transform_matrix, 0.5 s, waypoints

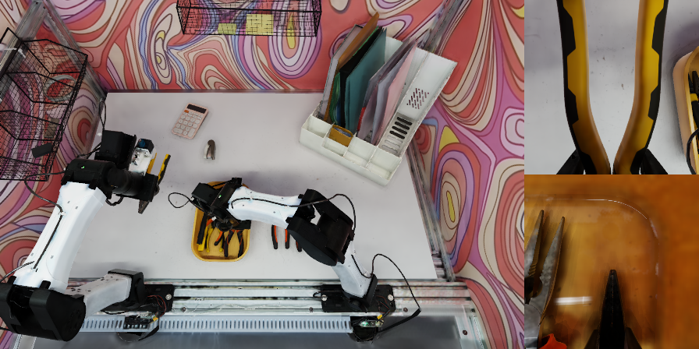R 218 37 17, 20 -3 -98, -7 -100 1, 17. L 254 262 175, 34 -8 -94, -22 -97 1, 40. Camera -110 -45 933, 47 0 -88, 0 -100 0
right matrix: 0.977 -0.073 0.200 0.218 -0.069 -0.997 -0.028 0.037 0.202 0.014 -0.979 0.017; gripper: 0.017
left matrix: 0.914 -0.223 0.338 0.254 -0.206 -0.975 -0.085 0.262 0.348 0.008 -0.937 0.175; gripper: 0.040

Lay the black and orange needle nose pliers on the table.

right matrix: 0.979 -0.061 0.197 0.218 -0.058 -0.998 -0.019 0.025 0.198 0.007 -0.980 0.133; gripper: 0.000
left matrix: 0.911 -0.229 0.343 0.254 -0.210 -0.973 -0.092 0.262 0.355 0.012 -0.935 0.175; gripper: 0.000
